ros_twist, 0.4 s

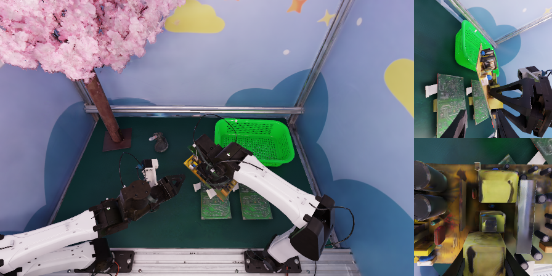R 236 -69 216, 32 18 -93, -58 -73 -34, 37. L 214 33 239, 72 -63 -29, -14 -54 83, 36. Camera -125 -54 879, 63 -1 -77, 0 -100 1

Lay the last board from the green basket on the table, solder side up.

right_twist: {linear: {x: -0.031, y: 0.025, z: 0.008}, angular: {x: 0.06, y: 0.00, z: -0.07}}
right_gripper: {position: 0.000}
left_twist: {linear: {x: -0.030, y: -0.020, z: -0.016}, angular: {x: -0.14, y: 0.00, z: 0.01}}
left_gripper: {position: 0.036}
